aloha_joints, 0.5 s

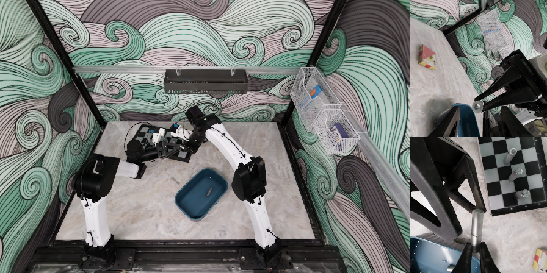R joints 32 128 129 -69 -17 -29, 409 13 189, 16 44 -88, 91 -41 -5, 11. L joints -12 120 56 72 63 -68, 417 57 189, 25 -97 6, -47 -7 88, 49. Camera -131 -64 909, 65 -1 -76, 0 -100 1
[-0.215, 2.096, 0.971, 1.250, 1.092, -1.194, 0.53, 0.565, 2.238, 2.255, -1.197, -0.297, -0.511, 0.12]

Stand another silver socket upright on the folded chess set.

[-0.226, 2.097, 0.984, 1.237, 1.052, -1.196, 0.54, 0.565, 2.238, 2.255, -1.194, -0.297, -0.511, 0.00]
